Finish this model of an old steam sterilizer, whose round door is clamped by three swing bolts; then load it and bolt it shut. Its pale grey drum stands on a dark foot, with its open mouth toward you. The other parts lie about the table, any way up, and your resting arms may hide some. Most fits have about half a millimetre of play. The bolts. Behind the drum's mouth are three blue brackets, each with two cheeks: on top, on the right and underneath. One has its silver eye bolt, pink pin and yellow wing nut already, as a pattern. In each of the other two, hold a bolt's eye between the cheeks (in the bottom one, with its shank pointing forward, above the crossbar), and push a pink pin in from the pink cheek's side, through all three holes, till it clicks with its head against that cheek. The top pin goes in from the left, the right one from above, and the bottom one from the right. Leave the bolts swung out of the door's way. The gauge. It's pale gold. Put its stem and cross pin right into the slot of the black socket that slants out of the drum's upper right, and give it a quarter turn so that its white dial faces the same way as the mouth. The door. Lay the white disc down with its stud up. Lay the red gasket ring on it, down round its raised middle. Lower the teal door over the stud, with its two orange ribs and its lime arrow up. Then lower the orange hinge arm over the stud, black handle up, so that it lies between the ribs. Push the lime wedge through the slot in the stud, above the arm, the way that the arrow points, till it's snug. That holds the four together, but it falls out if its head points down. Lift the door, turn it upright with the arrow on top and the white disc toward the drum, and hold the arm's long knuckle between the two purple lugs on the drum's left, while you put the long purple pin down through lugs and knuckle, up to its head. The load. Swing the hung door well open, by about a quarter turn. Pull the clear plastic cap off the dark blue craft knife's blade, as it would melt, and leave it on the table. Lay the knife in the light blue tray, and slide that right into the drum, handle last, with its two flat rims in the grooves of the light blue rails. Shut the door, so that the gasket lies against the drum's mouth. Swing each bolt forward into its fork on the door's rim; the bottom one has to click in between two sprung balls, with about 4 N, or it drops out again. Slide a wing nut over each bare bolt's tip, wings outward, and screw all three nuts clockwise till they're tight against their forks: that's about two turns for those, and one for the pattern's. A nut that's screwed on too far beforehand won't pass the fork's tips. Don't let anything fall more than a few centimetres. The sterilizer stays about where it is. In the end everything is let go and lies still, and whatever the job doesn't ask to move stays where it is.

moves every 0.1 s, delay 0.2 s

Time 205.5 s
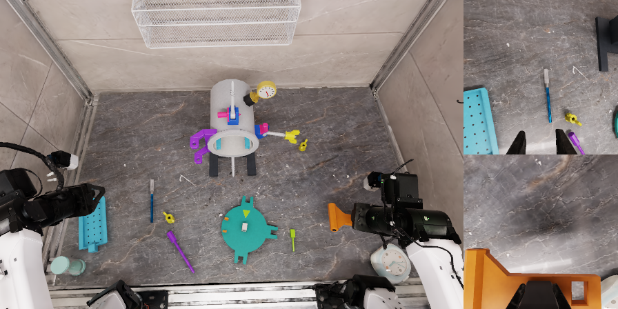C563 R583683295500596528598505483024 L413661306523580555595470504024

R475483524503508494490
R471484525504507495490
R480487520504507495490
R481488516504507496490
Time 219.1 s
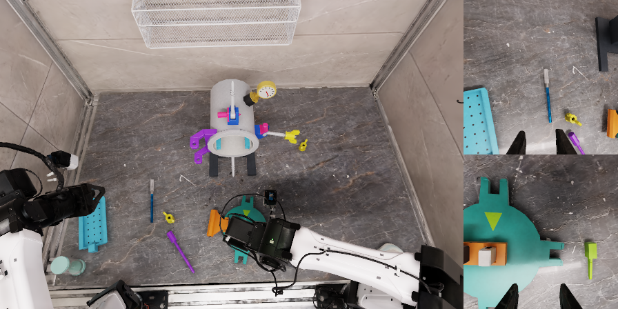C563 R523689286509593535599494490037 L413661306523580556595470504024

R536501500494494508500
R528503499497494509500
R521506498498493508500
R509503498498494507500
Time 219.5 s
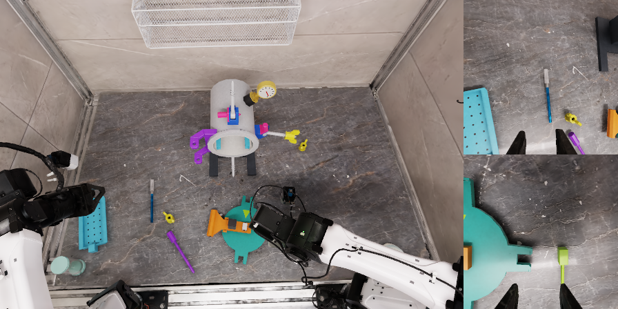C563 R536690287506595530600496493037 L413661306523580556595470504024

R502504498498495507500
R498506498499496506500
R499508496498497505500
R499506497499497505500
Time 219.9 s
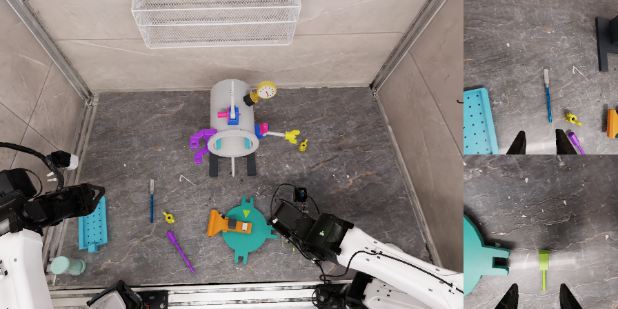C563 R543693287504596528600497496037 L413661306523580556595470504024

R497504498499498506500
R496501498499498506500
R495501498499498505500
R494502497499498505500
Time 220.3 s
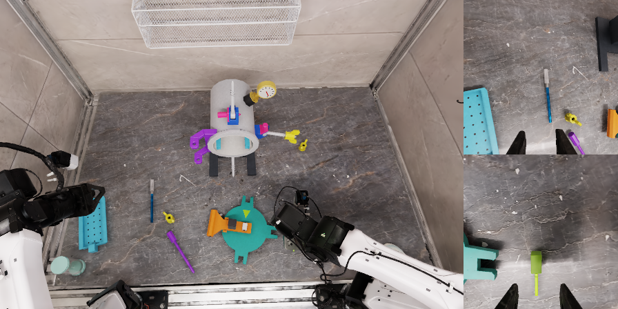C563 R545697286504596527600497497037 L413661306523580556595470504024

R496504496499499504500
R496502496498499504500
R494499498499499504500
R493498498499499505500
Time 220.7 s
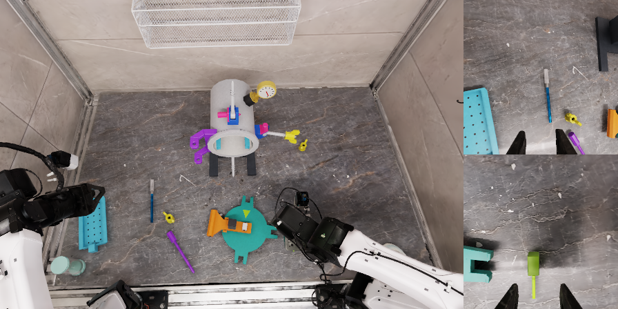C563 R546699286504596526600496497037 L413661306523580556595470504024

R493498498499499505500
R493498498499499504500
R494498498499499504500
R495498498499499504500
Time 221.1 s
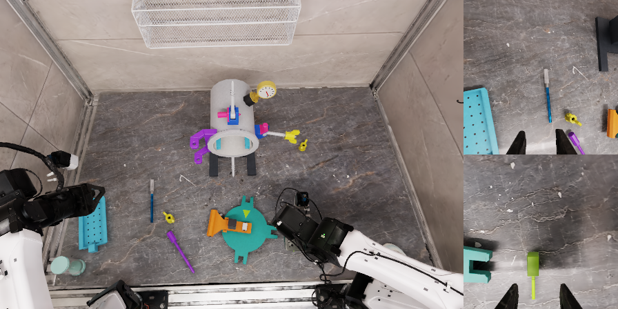C563 R546699286504596526600497497037 L413661306523580556595470504024

R496497499500499503500
R497498500
hold
hold
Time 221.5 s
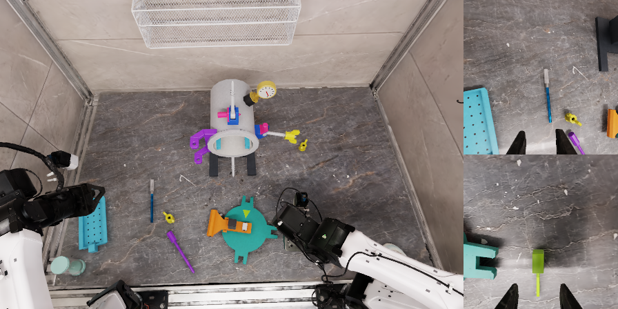C563 R545699285501597526600500498037 L413661306523580556595470504024

hold
hold
R496507506501500502493
R493513511503500503493
R492515513503500504500
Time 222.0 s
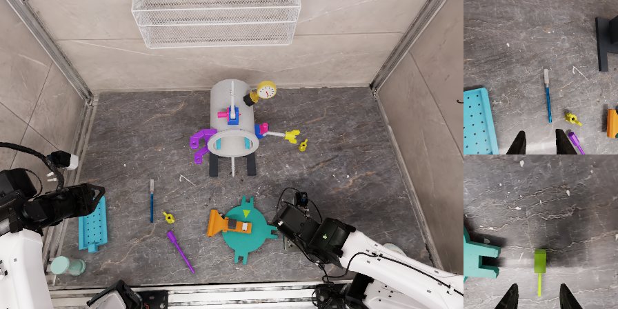C563 R544699286500597526600500499036 L413661306523580556595470504024

R495516510502500502500
R497515507501500501500
R499514504500500499500
R501513503
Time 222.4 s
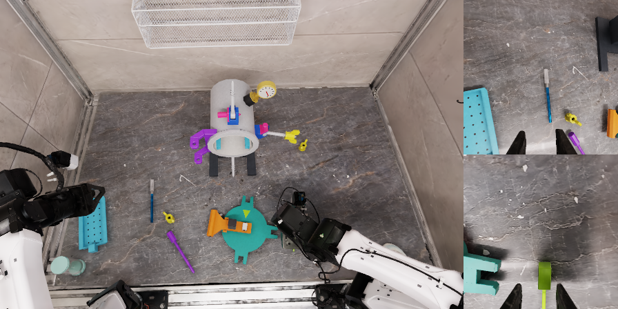C563 R543703288498596528600503499031 L413661306523580556595470504024

R501511503499501499500
R502509503
R502509501498501498500
R503510500
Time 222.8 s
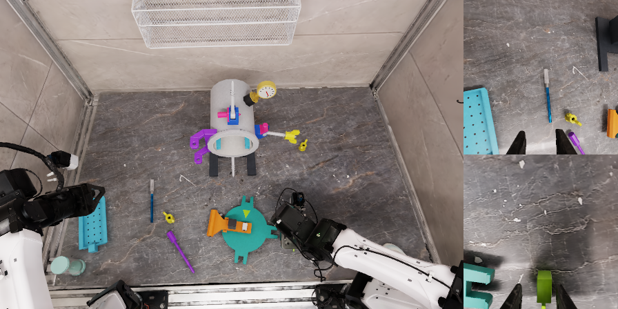C563 R543706288498596527600502498031 L413661306523580556595470504024

R503510499498500498500
R503507499
R502505500
R501503501
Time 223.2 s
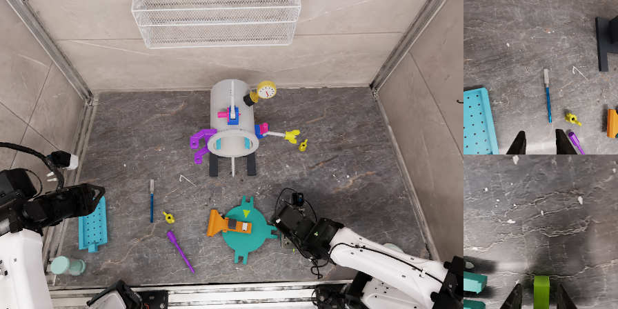C563 R544708288499596526600501498031 L413661306523580556595470504024

R501503500
R501503500
R501504500
R501503500
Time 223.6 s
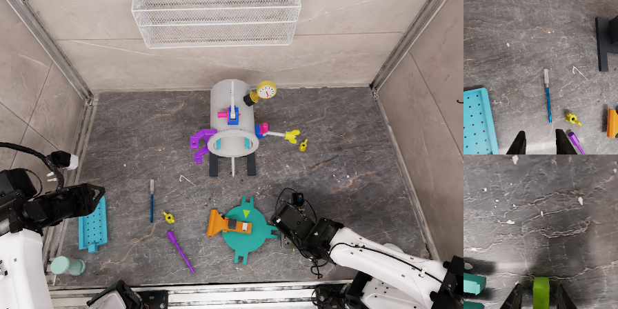C563 R544709289499596526600501498031 L413661306523580556595470504024

hold
hold
hold
R500500500500500500475
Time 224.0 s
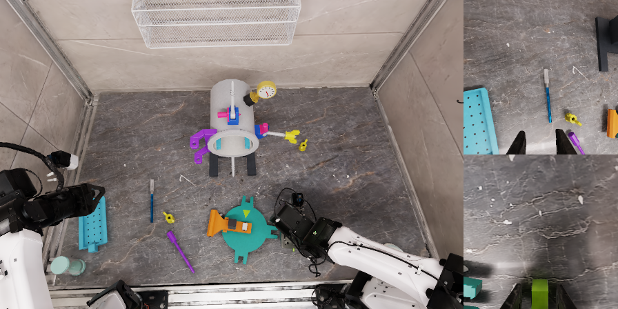C563 R544709288500597526600500498031 L413661306523580556595470504024

R500500500500500500475
R500500500500500500489
R500500500500500500495
R500500500500500500495
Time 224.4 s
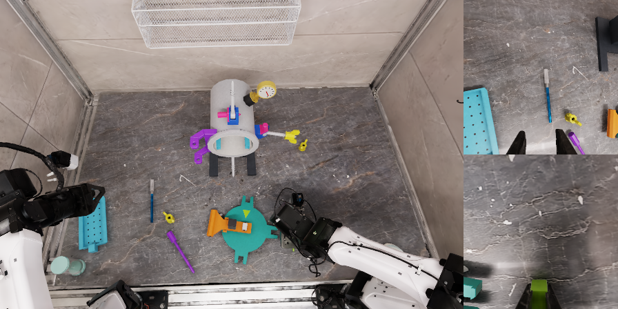C563 R544709289500597526600500498012 L413661306523580556595470504024

R500500500500500500495
R504496497499500498490
R508492495498500496490
R505482499499501496490
R500472505502501496490
R492466514505501496490
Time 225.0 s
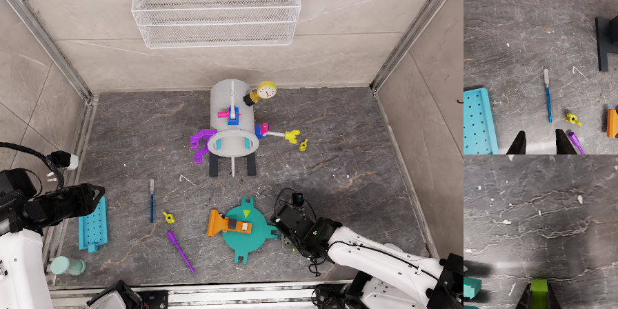C563 R545709288502597524600499498012 L413661306523580556595470504024

R489466520507502496490
R491469520507503493490
R494474518506503491490
R494472518507504489490
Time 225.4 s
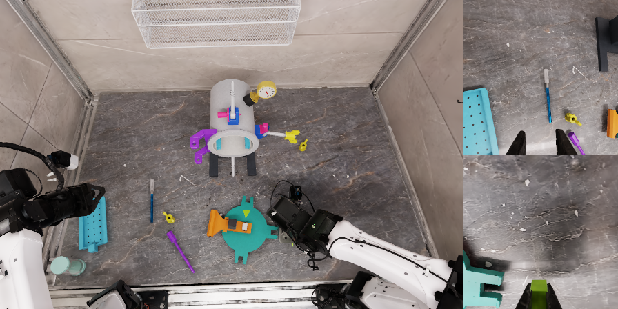C563 R542701292503596527600498498012 L413661306523580556595470504024

R493467521508504488490
R486460526510504488490
R482455530512504488490
R473454531513504490490
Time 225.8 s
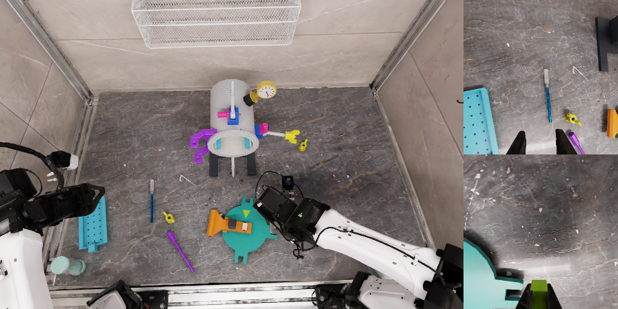C563 R537693298510594532599490497012 L413661306523580556595470504024

R468454530514504492490
R466467524511504497490
R467479519508504501490
R477490512505503501490
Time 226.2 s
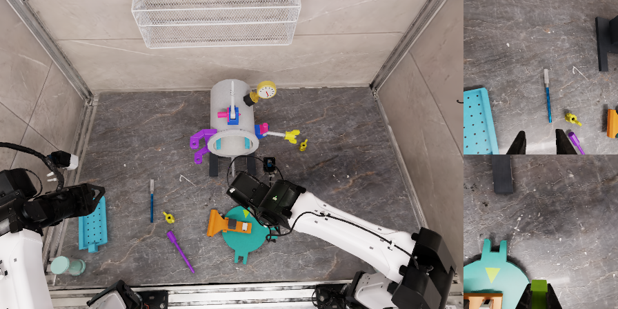C563 R523681308515590542599487494012 L413661306523580556595470504024

R482506508500504503490
R485518505497504505490
R486527503494505507490
R485531502493504509490
